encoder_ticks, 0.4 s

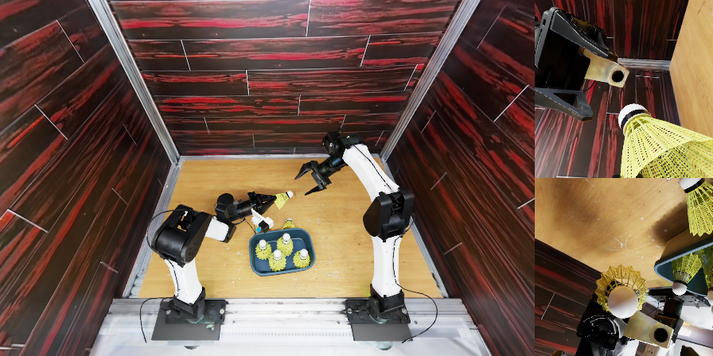R joints 15 124 125 -86 -47 68, 382 -75 226, -14 72 -68, -80 -49 -35, 63. L joints -21 107 36 74 47 85, 348 37 186, 36 -93 4, -3 -6 -100, 4. Camera -118 45 884, 63 2 -77, 0 -100 -2
2213,3461,3476,1068,1517,2821,63,1804,3260,2462,2885,2585,3018,4

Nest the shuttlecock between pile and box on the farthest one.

2247,3430,3316,1287,1451,2914,64,1804,3260,2462,2885,2585,3017,0
